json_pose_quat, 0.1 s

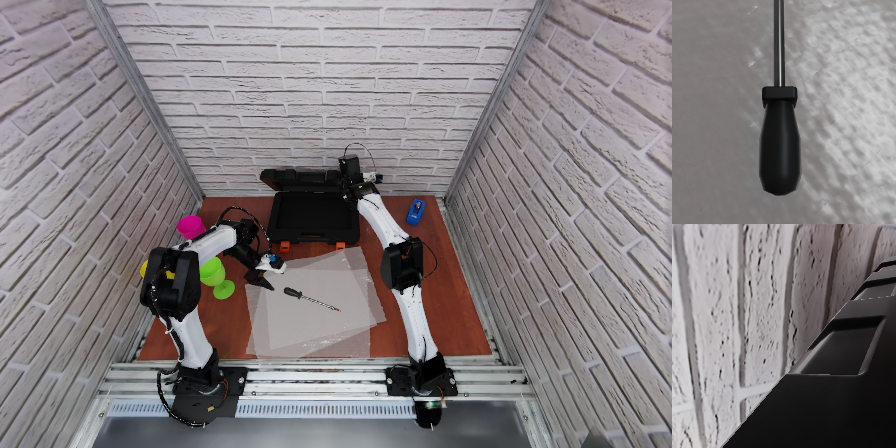R 646 -100 243, 90 4 -44, -44 -3 -90, 65. L 287 148 84, -24 -61 -76, -94 34 2, 61. Camera -123 -50 891, 63 -1 -78, 0 -100 1
{"right": {"position": [0.646, -0.100, 0.243], "rotation": [0.382, -0.614, 0.584, -0.369], "gripper": 0.065}, "left": {"position": [0.287, 0.148, 0.084], "rotation": [0.291, 0.542, -0.765, 0.190], "gripper": 0.061}}

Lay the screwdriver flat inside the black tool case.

{"right": {"position": [0.644, -0.101, 0.251], "rotation": [0.385, -0.610, 0.583, -0.373], "gripper": 0.064}, "left": {"position": [0.285, 0.124, 0.059], "rotation": [0.282, 0.545, -0.765, 0.199], "gripper": 0.060}}
